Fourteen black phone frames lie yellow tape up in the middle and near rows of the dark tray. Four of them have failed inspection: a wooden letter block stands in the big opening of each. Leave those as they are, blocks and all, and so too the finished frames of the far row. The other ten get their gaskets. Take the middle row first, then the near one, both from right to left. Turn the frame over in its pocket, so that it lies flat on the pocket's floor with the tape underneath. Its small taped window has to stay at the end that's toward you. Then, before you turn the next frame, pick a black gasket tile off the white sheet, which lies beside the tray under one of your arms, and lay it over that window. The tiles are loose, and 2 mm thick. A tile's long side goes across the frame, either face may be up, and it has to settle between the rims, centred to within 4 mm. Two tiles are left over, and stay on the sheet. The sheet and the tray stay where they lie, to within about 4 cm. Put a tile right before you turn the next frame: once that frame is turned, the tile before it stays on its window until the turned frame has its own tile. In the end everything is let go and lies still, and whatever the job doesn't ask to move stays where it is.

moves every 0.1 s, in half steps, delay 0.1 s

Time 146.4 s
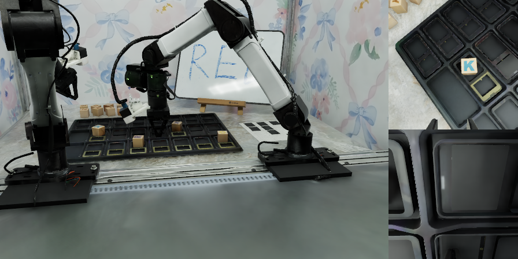C519 R471590496499600501484499599002 L409556490520579558586515450027

R499492502
R499492502
R500494500
R502496501
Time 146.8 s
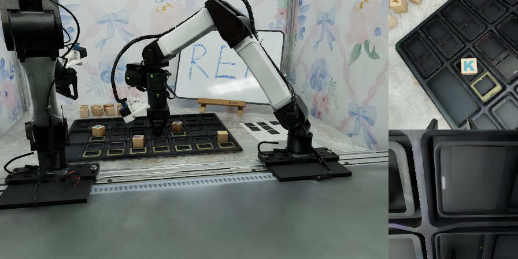C519 R471590496498600501484498599002 L409556490520579558586515450027

hold
hold
R502502501
R502502501
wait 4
R504504497
R504504493
R505506491
R506508490
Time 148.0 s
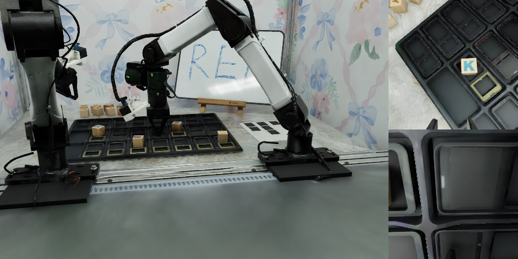C519 R471589496498600501485498599002 L409556490520579558586515450027

R503510490
R499508493
R496508495
R497508498
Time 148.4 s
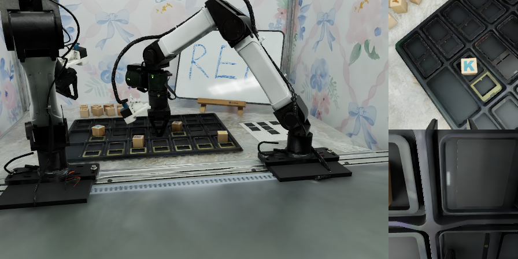C519 R472590496499600501485499599002 L409556490520579558586515450027

R497506498
R497506498
R497506496
R497506498
R497506498
R497506498
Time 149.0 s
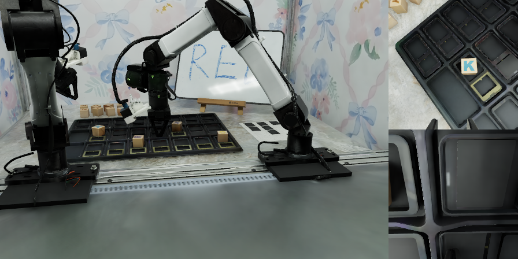C519 R472590496499600501485499599002 L409556490520579558586515450027

R497506498
R497506496
R499506497
R500506496
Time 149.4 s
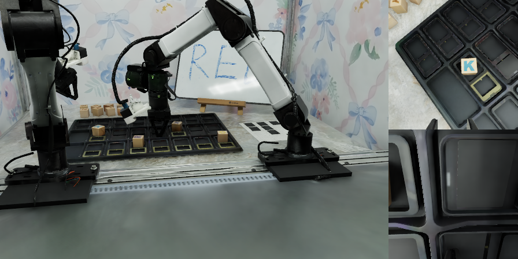C519 R472591496499600502484498599002 L409556490520579558586515450027

R500506496
R500506496
R500504496
R500504496
R500504496
R500504496
R500504496
R499504497
R501504498
R500506500
R501506503
R500506504
R499506506
R498506508
R499504511
R498504512
R498504512
R495504513
R495504513
R495504513
R495504513
R496506511
R498504508
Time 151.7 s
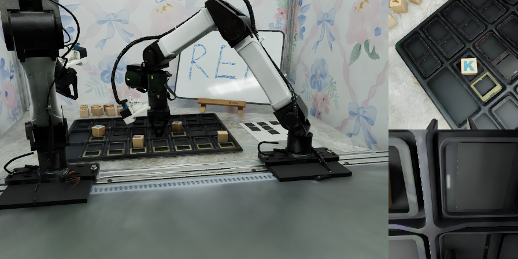C519 R471591496499600501484499599002 L409556490520579558586515450027

R499504506
R501504507
R502504505
R502504505
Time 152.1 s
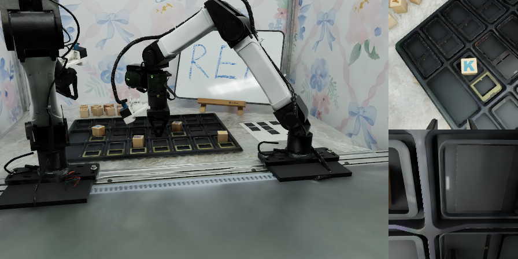C519 R471591496498600500484500599002 L409556490520579558586515450027

R501504507
R500504509
R500504512
R500504512
R500504512
R502504513
R501504514
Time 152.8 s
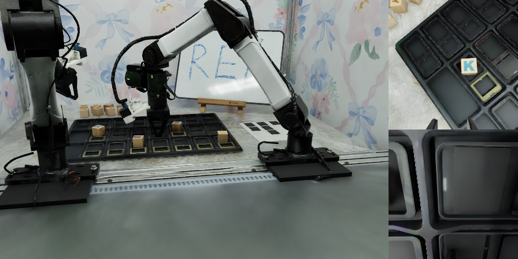C519 R471591496498600500483500599002 L409556490520579558586515450027

R501504514
R502504513
R504504509
R505504507
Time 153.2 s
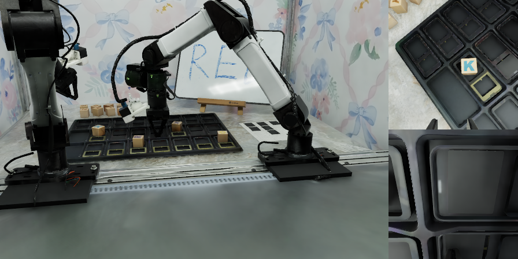C519 R470591497498600500483500599002 L409556490520579558586515450027

R505504507
R505504507
R505504507
R505504507
R505504507
R506504510
R507504513
R506504515
R506504517
R506504517
R508504518
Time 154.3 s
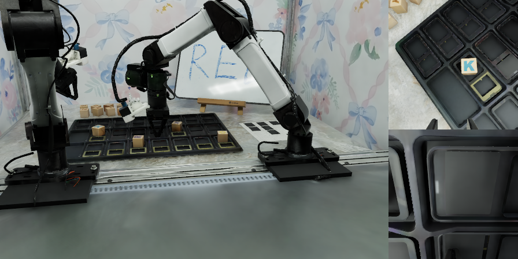C519 R470591498497600499483501599002 L409556490520579558586515450027

R509504517505502496500
R511504518505502496500
R511504518505502496500
R512504520505502496500
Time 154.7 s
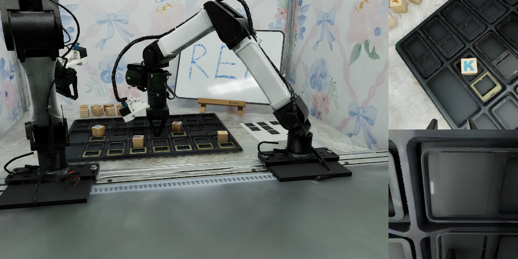C519 R470591498496600498483501599002 L409556490520579558586515450027

R513504518505502496500
R511504518506502494500
R511504518507502495500
R511504518507504495500
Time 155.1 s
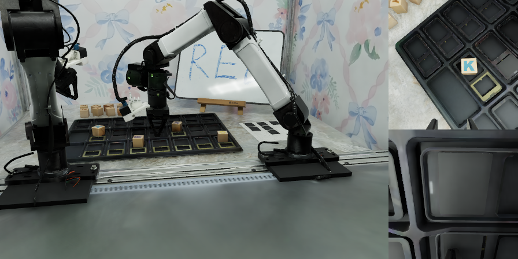C519 R470591498496600498483502599002 L409556490520579558586515450027

R511504518507504495500
R511504518507504495500
R511504518507504495500
R511504518507502495500
R512484516507504495500
R511464513507504495500
R508444507512504495500
R505424496515502497500
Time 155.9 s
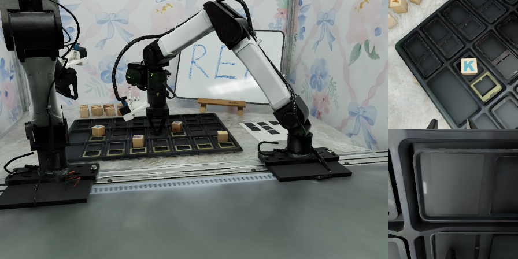C519 R469590500496600500483500599002 L409556490520579558586515450027

R505452482519502499500
R504478472524504502500
R503488479521504503500
R499488493518506505500
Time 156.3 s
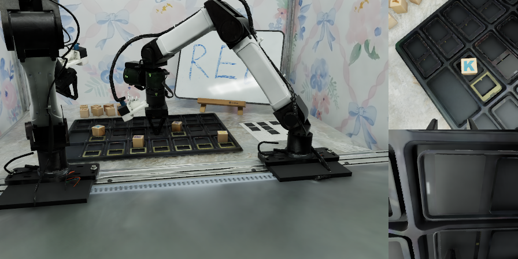C519 R470590497499600507482492598002 L409556490520579558586515450027

R497480505512508507500
R500484504509506505500
R501486503507506504500
R501488503507506504500
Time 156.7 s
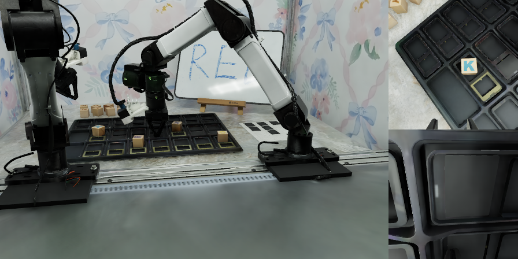C519 R470591497498600509483491598002 L409556490520579558586515450027

R501488503507506504500
R501488503507504504500
R501488503507504504500
R501488503507504504500
R501488503507504504500
R501488503507504504500
R501488503507504504500
R501488503507504504500
R501494503507504504500
R501496503505504503500
R501496503505504503500
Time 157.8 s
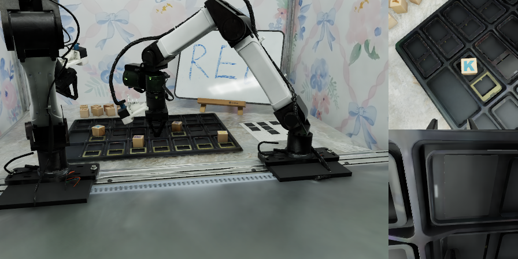C519 R470591497497600509483490598002 L409556490520579558586515450027

R501496503505504503500
R503494504506504501500
R502492505506504501500
R502490505505504503500
R503490506505504503500
R502488505506504501500
R503486506506504501500
R503486506505504503500
R503484506505504503500
R503484506506504501500
R503482506506504501500
R500500500500500500500
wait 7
R501500503
R502498505
R501498507
R501496510
R501496510
R502496513
R503496511
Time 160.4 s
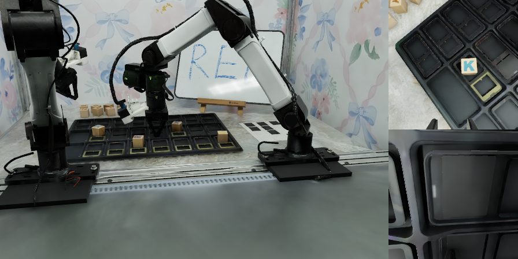C519 R470590498497600509483491598002 L409556490520579558586515450027

R504496509
R503496506
R503496506
R500500500500500500500
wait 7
R501500503
R500500504
R500500504
R499498506
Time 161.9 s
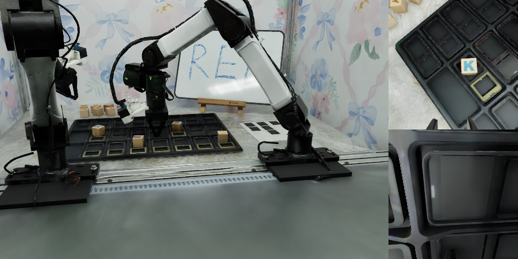C519 R470590498497600508483491598002 L409556490520579558586515450027

R500498509
R500498509
R499498506
R499498506
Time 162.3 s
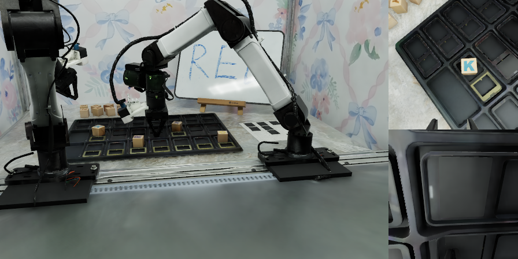C519 R469590498497600507483492598002 L409556490520579558586515450027

hold
hold
R500500500
hold
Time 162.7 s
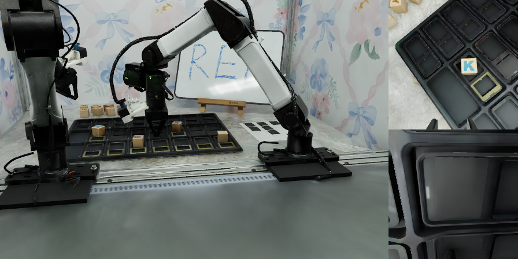C519 R469590499497600508483492598002 L409556490520579558586515450027

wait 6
R499498493
R496496486
R497482489
R500468491
R502444492497500501500
R502422492495500502500
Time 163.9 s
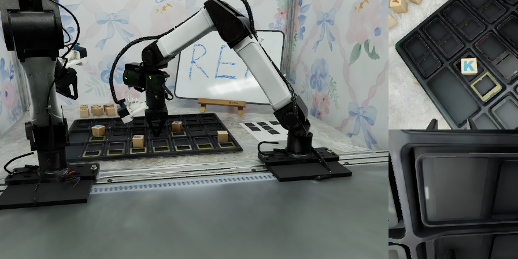C519 R469590499497600508483491598002 L409556490520579558586515450027

R512420486488500500500
R527428481480500498500
R534442476477500496500
R532446476479500497500
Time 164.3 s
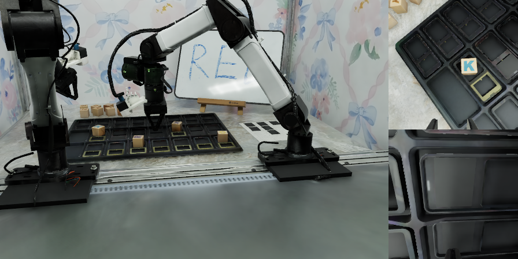C519 R470585499499600504483496599002 L409556490520579558586515450027

R518446480485498503500
R509450480488498505500
R505452480493496505500
R503452483494498506500
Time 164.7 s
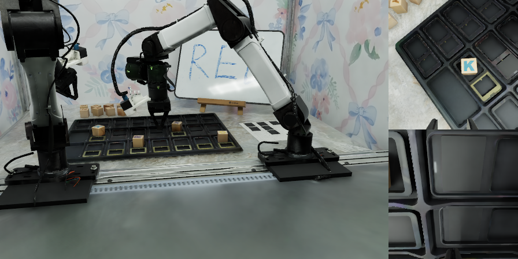C519 R472585498501600500484500599002 L409556490520579558586515450027

R502452485494498506500
R501452487494498506500
R500456488496498507500
R499468493497498505500
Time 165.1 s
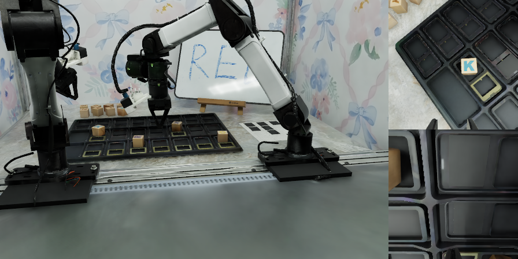C519 R472582497500600499483501599002 L409556490520579558586515450027

R501486494
R502502497
R503510499
R500510500
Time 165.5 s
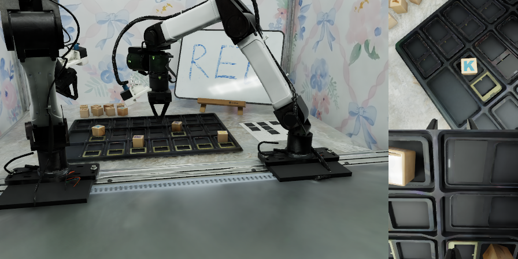C519 R472577496498600497482502598002 L409556490520579558586515450027

R500510500
R500510500
R500508500
R501508503
R499508502
R500508500
R500508500
R500508500
R502508501
R502508501
R502508501
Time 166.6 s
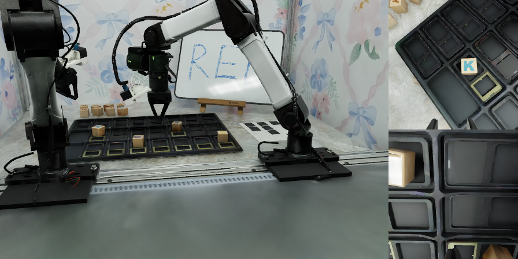C519 R472578496497600497482502598002 L409556490520579558586515450027

R503506499
hold
hold
hold
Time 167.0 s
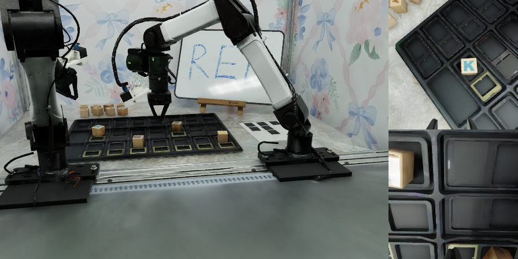C519 R472579496498600497482503598002 L409556490520579558586515450027

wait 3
R516498493502502501531
R531498485503502499531
R565492470503502499518
R581470463509502505500
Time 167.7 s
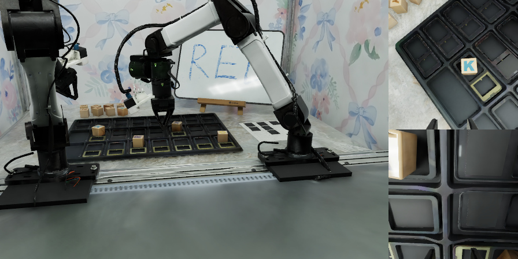C519 R479584493504600494483506598032 L409556490520579558586515450027

R595458457511504509500
R596460455512504511500
R586472457512504511500
R580482460511502509500
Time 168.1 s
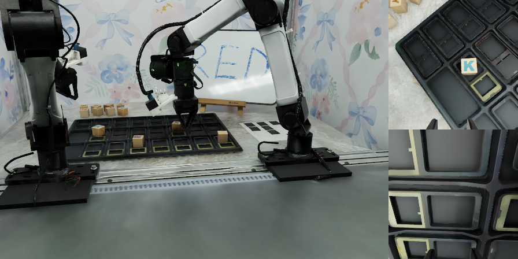C519 R498581484504600496484504599032 L409556490520579558586515450027

R551500474509502508500
R532518484509502508500
R508526498508502507500
R496526503508502507500
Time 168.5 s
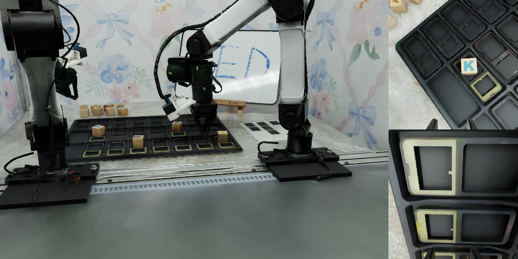C519 R508584479505600497484504599032 L409556490520579558586515450027

R483512509509502509500
R483510509507502508500
R490506506504502505500
R493502505
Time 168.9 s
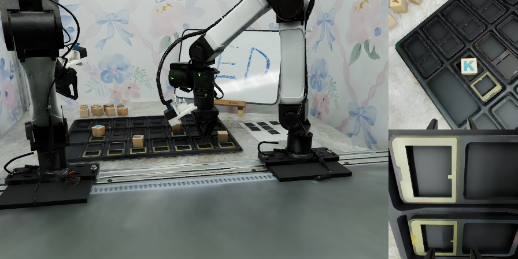C519 R507587480501600499484501599032 L409556490520579558586515450027

R496500503
hold
hold
hold
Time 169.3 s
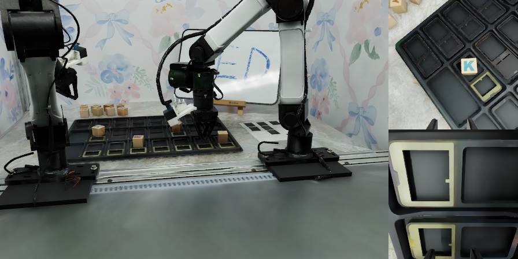C519 R506587480501600500484501599032 L409556490520579558586515450027

R500510504
R500522504502502501500
R500528504
R499528506
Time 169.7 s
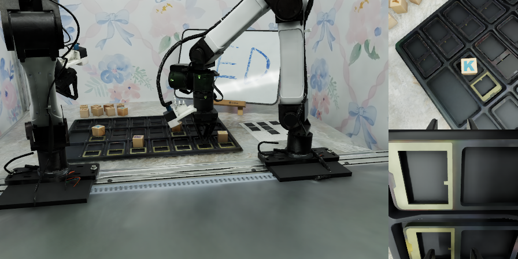C519 R507589480501600500484501599032 L409556490520579558586515450027

R496514507
R494506506
R495500504
R497500505
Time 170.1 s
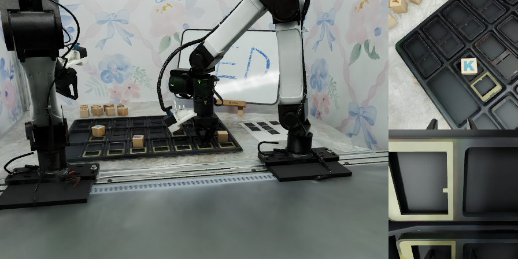C519 R506591480501600500484500599032 L409556490520579558586515450027

hold
hold
hold
R501500503503502499468
R501500503501502498468
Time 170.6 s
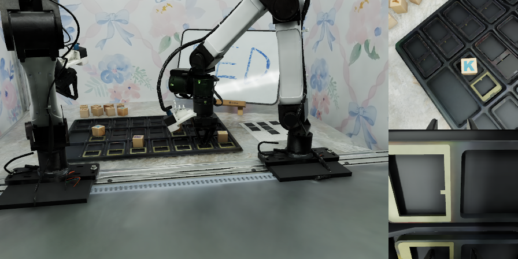C519 R506591480500600500485500599015 L409556490520579558586515450027

R500500500500502500485
R500500500500500500490
R500480500500500500489 L517496503507502495500
R500462500500500500489 L536492506517504491500
R498420499500504504490 L558488512525508484500
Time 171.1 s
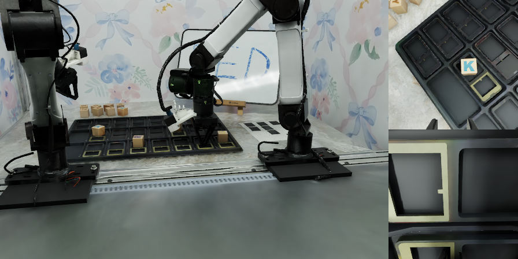C519 R507591480502600500485500599011 L411556490520578559585516450027

R495380502500508512490 L569484516531510478500
R490374506498520533490 L585476524536516468500
R493392508493530549490 L597470531540520461500
R497424501487536559490 L611464535541526454500
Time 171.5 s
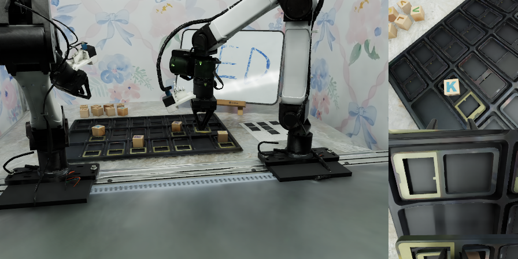C519 R505575484488599503494496600011 L423556491534566567582514445027

R491444495484534566490 L615456537543530451500
R475446495485530576490 L612450537542534450500
R460438505490528584490 L608446537540536449500
R451426509495522591490 L603442537536538452500
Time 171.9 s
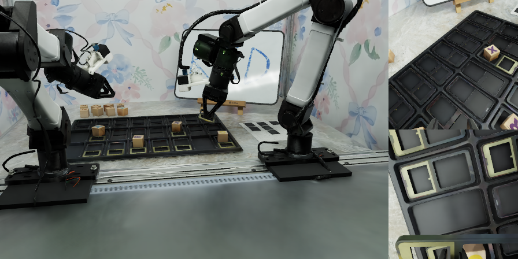C519 R509570484465594502512502599011 L439554494556547568575507434027

R448418512498518593490 L599444532533538454500
R447410514503510598490 L593440527532540459500
R447402516507502598490 L590438523531540460500
R447394516513494599490 L591432521533542461500
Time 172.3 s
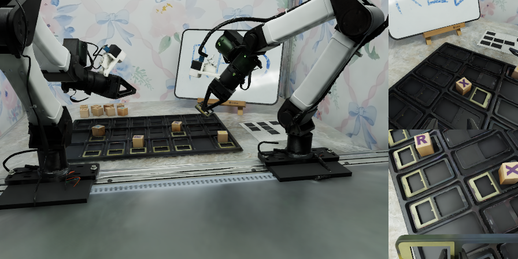C519 R506564486429570509525512596011 L456552499578526556559497419027

R449384517521486599490 L591436517530544462500
R453380515526478593490 L594434516529548464500
R459378512533472585490 L598424518531550465500
R465382506535468572490 L596420517530550466500
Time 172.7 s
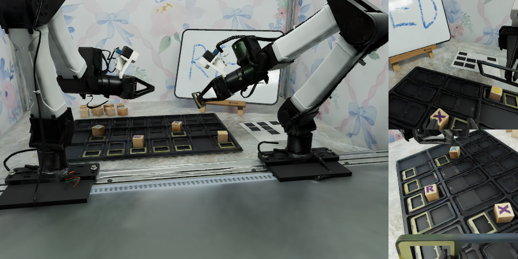C519 R501556490408538511519517597011 L471551502592510537538492408027

R470392500537468562490 L590426511528550470500
R478404495534470549490 L579438505524544474500
R487418490532474541490 L574450503519540478500
R492428489529478534490 L563462498513530484500
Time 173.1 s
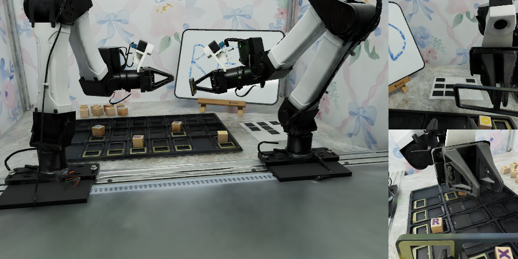C519 R498547492401517504506510599011 L486543506599496514514498401027

R495438488527480529490 L552472497508520491500
R496450486522484522490 L537480495506510494500
R498460487518488517490 L528490499
R500468488514490512490 L516498504
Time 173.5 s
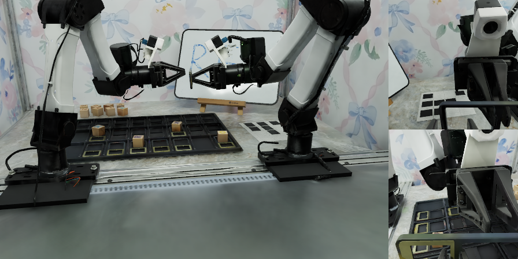C519 R497543492400508499500504600011 L493540504600492504504501400027

R501476489511492509490 L509502508
R500480491509494508490 L504500509
R500480491508494507490 L504498509
R501482494509496505490 L504498509
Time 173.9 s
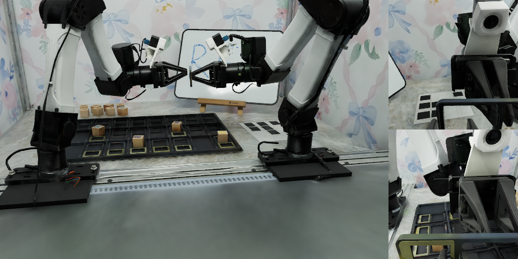C519 R497541492400505497497501600011 L493540504600492503503501400027

R500488496505498503490 L504498509
R501492498 L502500508
R501494498 L502500505
R500496500 L500498504
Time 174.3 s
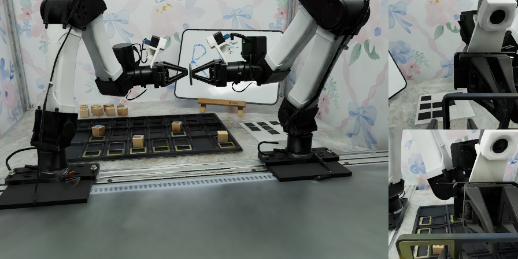C519 R497540491400504496496499600011 L494540505600491504504501400027

hold
hold
hold
hold
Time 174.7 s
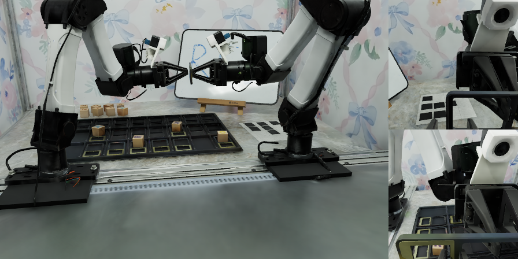C519 R497539491400504496496499600011 L494540505599491505505501400027

hold
L509500500500500500494
L518500501500500500494
L522500501
L521504503
L511508504
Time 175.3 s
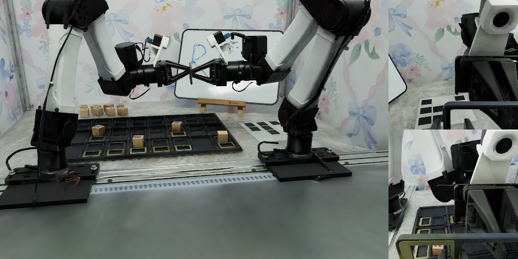C519 R497539491400504496496499600011 L497539505599490504504502400022

L504510505
L501510503
L501510503
L501510503
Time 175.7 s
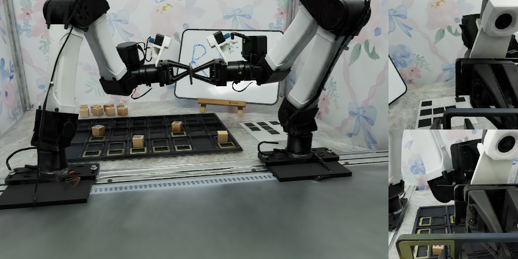C519 R497540491400504496496499600011 L497539505599490504505502400022

L502510501
L500506500
L500504500
hold
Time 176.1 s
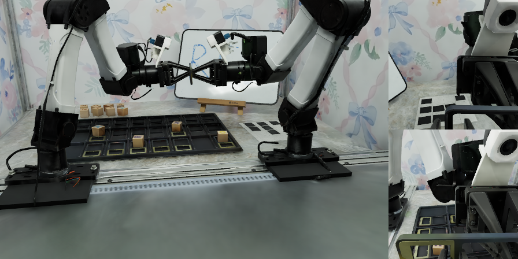C519 R497540491400504496496499600011 L498540505599491505505500400022

hold
hold
hold
L500500500500500500479
